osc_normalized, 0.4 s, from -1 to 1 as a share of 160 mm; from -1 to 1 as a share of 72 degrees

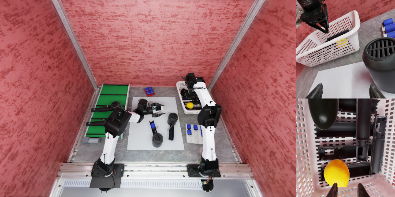R 518 -311 132, 25 -30 -92, 7 -94 32, 22. L 400 -65 112, 21 -96 -16, -88 -12 -46, 56. Camera -119 57 893, 63 0 -78, 0 -100 1

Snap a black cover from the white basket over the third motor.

[0.094, -0.091, -0.239, -0.006, 0.009, -0.010, 0.52, 0.263, 0.171, -0.140, -0.049, -0.285, -0.086, -0.24]
